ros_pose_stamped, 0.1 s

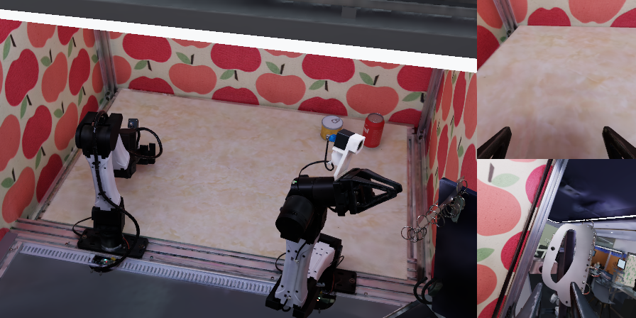R -250 -401 608, -22 -88 41, -86 37 34, 29. L 377 350 53, 89 14 -43, 14 -99 -3, 93. Camera -1038 -285 1352, 73 15 -67, 20 -98 0
right_pose: {position: {x: -0.2499, y: -0.4010, z: 0.6078}, orientation: {x: 0.410, y: -0.355, z: 0.380, w: 0.749}}
right_gripper: {position: 0.0286}
left_pose: {position: {x: 0.3766, y: 0.3503, z: 0.0527}, orientation: {x: -0.845, y: -0.052, z: -0.530, w: 0.049}}
left_gripper: {position: 0.0926}

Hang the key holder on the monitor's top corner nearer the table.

right_pose: {position: {x: -0.2535, y: -0.3991, z: 0.6020}, orientation: {x: 0.407, y: -0.369, z: 0.379, w: 0.745}}
right_gripper: {position: 0.0294}
left_pose: {position: {x: 0.3767, y: 0.3503, z: 0.0528}, orientation: {x: -0.845, y: -0.052, z: -0.530, w: 0.049}}
